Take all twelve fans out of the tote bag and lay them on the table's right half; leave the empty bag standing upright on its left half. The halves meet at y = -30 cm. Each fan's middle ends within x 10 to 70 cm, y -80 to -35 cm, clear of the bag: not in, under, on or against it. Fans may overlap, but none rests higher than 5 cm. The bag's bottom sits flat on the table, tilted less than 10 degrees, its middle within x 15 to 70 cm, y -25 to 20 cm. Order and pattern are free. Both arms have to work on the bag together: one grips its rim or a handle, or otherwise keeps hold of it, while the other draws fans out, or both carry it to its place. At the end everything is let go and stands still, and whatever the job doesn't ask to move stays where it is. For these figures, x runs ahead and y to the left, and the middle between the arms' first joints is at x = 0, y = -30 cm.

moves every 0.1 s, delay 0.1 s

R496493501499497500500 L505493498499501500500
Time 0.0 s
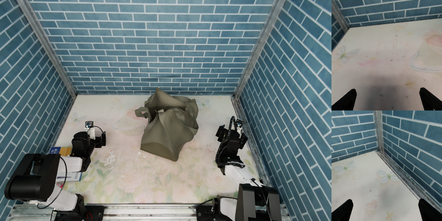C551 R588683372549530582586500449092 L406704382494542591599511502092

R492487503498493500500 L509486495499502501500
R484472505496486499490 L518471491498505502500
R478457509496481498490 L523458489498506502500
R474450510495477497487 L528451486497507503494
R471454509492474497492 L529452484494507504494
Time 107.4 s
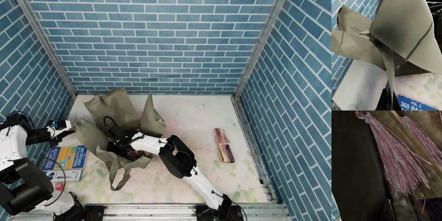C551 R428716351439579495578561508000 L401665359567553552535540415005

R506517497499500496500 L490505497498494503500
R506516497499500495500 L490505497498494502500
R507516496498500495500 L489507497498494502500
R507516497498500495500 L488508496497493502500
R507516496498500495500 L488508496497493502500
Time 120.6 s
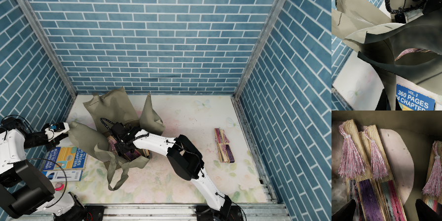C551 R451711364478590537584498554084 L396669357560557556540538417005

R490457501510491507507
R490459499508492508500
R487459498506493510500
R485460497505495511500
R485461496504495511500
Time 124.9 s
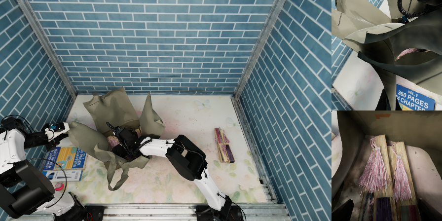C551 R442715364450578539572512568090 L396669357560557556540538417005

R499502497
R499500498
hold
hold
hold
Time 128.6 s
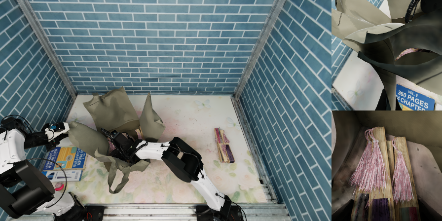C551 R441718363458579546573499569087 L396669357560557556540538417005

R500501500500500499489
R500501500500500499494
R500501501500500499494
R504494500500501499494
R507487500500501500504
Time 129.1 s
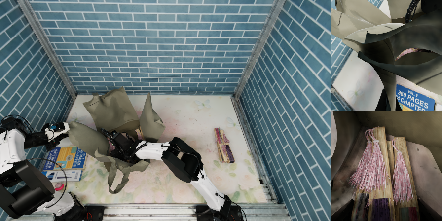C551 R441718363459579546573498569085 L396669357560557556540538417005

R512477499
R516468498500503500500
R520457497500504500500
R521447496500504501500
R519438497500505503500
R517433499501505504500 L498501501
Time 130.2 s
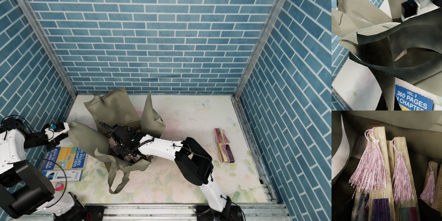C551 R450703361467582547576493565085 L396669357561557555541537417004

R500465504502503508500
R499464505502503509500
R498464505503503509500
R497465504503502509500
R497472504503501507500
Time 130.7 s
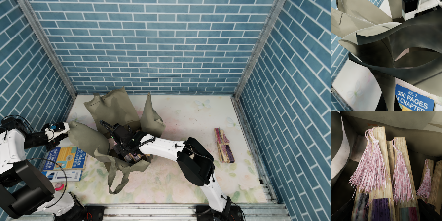C551 R451699361467582547577494564085 L396669357560557556540538417004

R497484503501501505500
R498498502
R499506501
R499508499
R499507499
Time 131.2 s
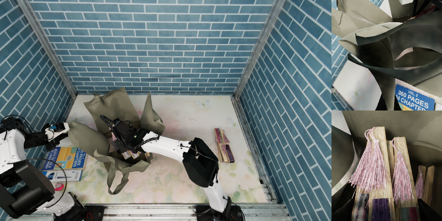C551 R450692362463578550578497562085 L396669357560557556540539417004

R499507499
R499507499
R499507499
R500507500
R500507500
R501507499
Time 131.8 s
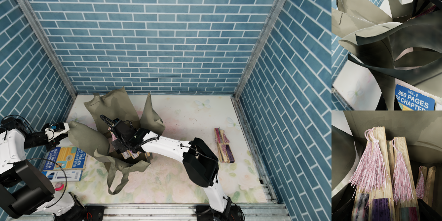C551 R450692362462578550578498562085 L396669357560557556540539417004

R501507499
R501507499
R501506499
R501504499
hold
hold
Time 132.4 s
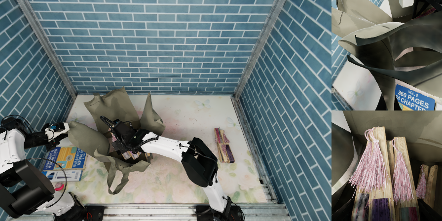C551 R450693362463579549578498562086 L396669357560557556540539417004

hold
R505490498501502500500
R511481496501505500500
R522462493500510500500
R533443490501515499500
R540422488502518501500
R529428491504514503500
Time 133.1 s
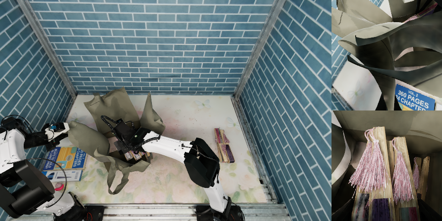C551 R455690360470581550583497556086 L396669357560557556540539417004

R533427491504515503500
R541433492502515500500
R549432493500516498500
R556427497501515498500
R547443497502511499500
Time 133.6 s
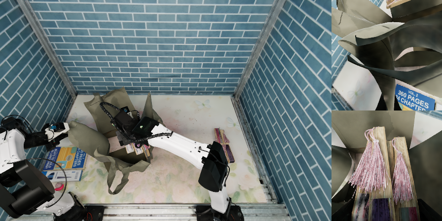C551 R463666359475579556591499542086 L396669357560557556540539417004

R552445500501510498500
R561452503500510497500
R568449507501511497500
R570461506501510497500
R568470502501507497500
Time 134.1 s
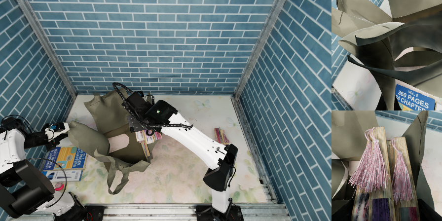C551 R480649363482579559595499530086 L396669357560557556540539417004

R562477499501505498500
R545485496500502498500
R540491498500501498500
R540496499500501498500
R546497500500501499500
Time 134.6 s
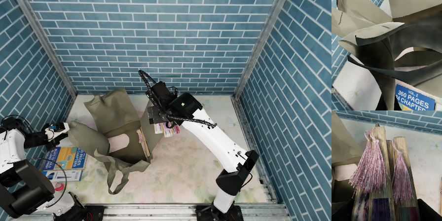C551 R500644366489579560598498521086 L396669357560557556540539417004

R537490501
R534486502503500502500
R534488503504500502500
R540493504503500501500
R533493502
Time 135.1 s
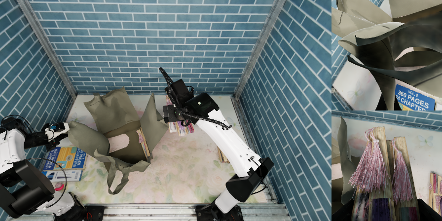C551 R516645368493580559599497516086 L396669357560557556540539417004

R531494502503500501500
R530497502504499502500
R536502503503500502500
R529498503504500501500
R524501503505499501500
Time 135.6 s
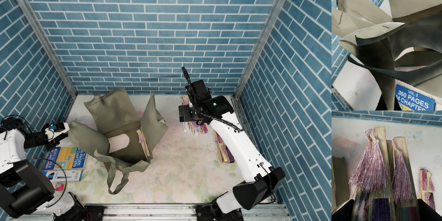C551 R532649371497581558600497509086 L396669357560557556540539417004

R522507504505498502500
R528514504504499501500
R523506504505499501500
R516507505506498501500
R513512505507497502500
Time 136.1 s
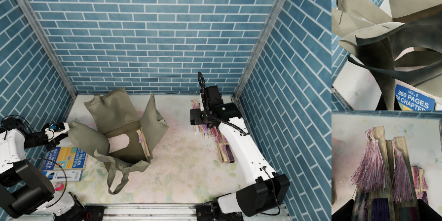C551 R544658373500582557600496505086 L396669357560557556540539417004

R516520504506498502500
R513513504506499501500
R508512506507498501500
R505514507508497502500
R507522505508498502500
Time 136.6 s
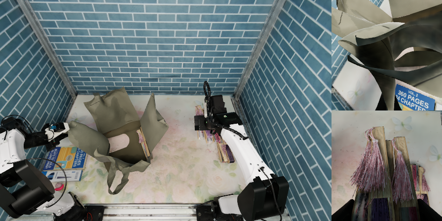C551 R550671373500582557600497505086 L396669357560557556540539417004

R506514505507499501500
R504514507508498501500
R503514509509498501500
R506523508508499501500
R504515507506499501500
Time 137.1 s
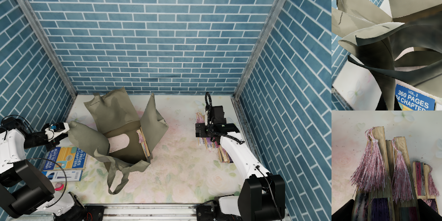C551 R553686372500582557600498504086 L396669357560557556540539417004

R504514509507498501500
R504518512508498501500
R506531509506499500500
R504525507504499500500
R503522509505498500500
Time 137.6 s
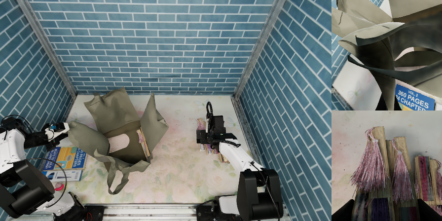C551 R556699372501582558600498502086 L396669357560557556540539417004

R503518513507498501500
R503522512506499501500
R502518509505498501500
R500512509506498500500
R499506510506498500500
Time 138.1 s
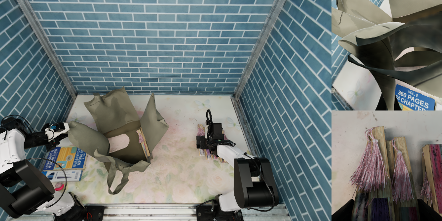C551 R558711372501582557600498502086 L396669357560557556540539417004

R498506509506498500500
R499507507504498500500
R499503505504498500500
R499501505503498500500
R499501505503498501500
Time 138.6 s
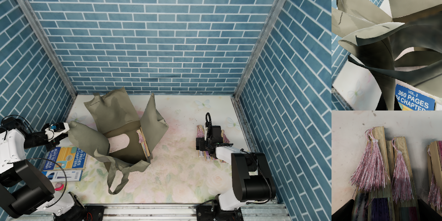C551 R558716373501580560600498502086 L396669357560557556540538417004

R498503504503499501500
R498506503
R498506503
R498502504
R498500502
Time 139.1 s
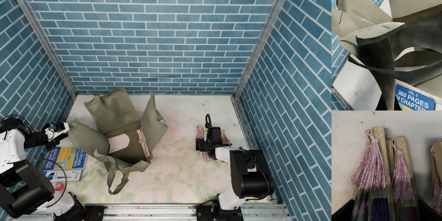C551 R558719374500579561600498502086 L396669357560557556540538417004

R498499501
R498499500
R498499500
R498499500
hold
hold
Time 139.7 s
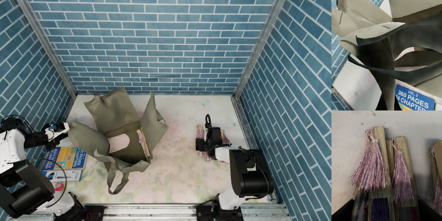C551 R558719375500578562600498502086 L396669357560557556540538417004

R499499500500499500514
R499499500500499500506
R500499500500499500505
hold
hold
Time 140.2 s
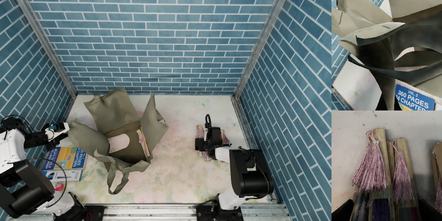C551 R558719375499578562600499503090 L396669357560557556540538417004

hold
R501490499
R501479499
R501459498
R501443499
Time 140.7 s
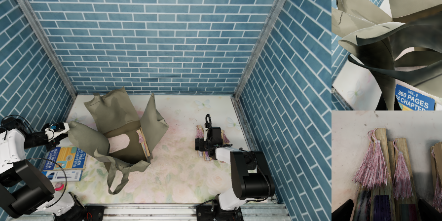C551 R558716374499578562600498504090 L396669357560557556540538417004

R495434494
R490436485496499499500
R481445473492497499490
R472451466490496499490
R469454463489497499486
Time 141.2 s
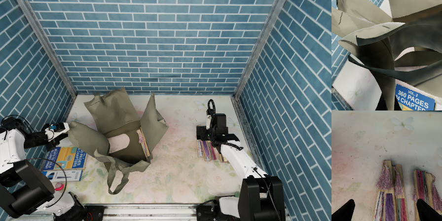C551 R553687375496573568600498508084 L396669357560557556540538417004

R470453463490498499491
R472451464491499498488
R474450464491500498492
R473451465492500497489
R473453466492500497492
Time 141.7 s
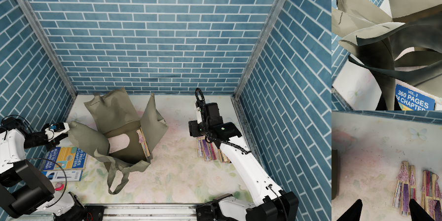C551 R536663365488575564598499520064 L396669357560557556540538417004

R466463469491500496490
R462471473490501495494
R463483478491502495494
R468492484493504495500
R473497488494505495500
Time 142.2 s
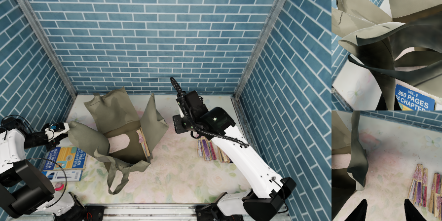C551 R515645357481578560595501530052 L396669357560557556540538417004

R484498493496505495500
R481499496498505496500
R477500497498504496500
R467500497499502497500
R474501499499502497500
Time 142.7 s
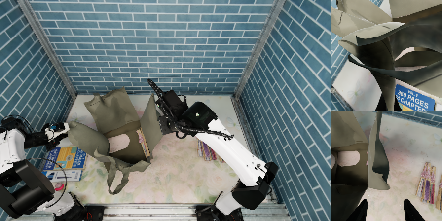C551 R502643354482581556595500531051 L396669357560557556540538417004

R476504499499503496500
R474503500499503496500
R465502500500502497500
R474505499499502497500
R478513500499503496500
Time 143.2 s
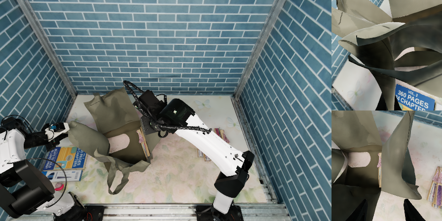C551 R486644354480581554594500535051 L396669357560557556540538417004

R478517502499503496500
R470520503499502496500
R469528505499502496500
R473534506499502497500
R476537508500503498500
